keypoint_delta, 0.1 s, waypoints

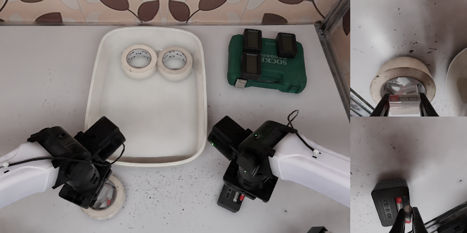R 194 672 167, 15 99 -2, 86 -14 -50, 8. L -165 667 161, -3 100 2, 39 -1 92, 41. Camera 729, 3 88 47, 100 -4 0

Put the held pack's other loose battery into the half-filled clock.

R500514501501499497487503505 L497513501493500485506499516
